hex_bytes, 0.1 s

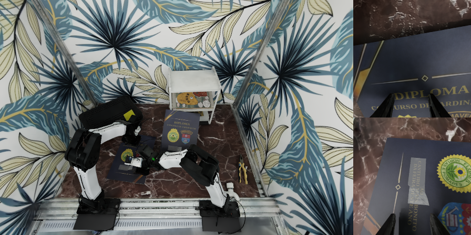R -213 862 312, -70 71 2, 3 0 100, 48. L -259 869 479, -5 98 16, 95 10 -30, 45. Camera 895, 2 78 63, 100 -3 0

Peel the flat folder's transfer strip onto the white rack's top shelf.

7FD80082E7FB7FE8087C37D280382680580B80085C
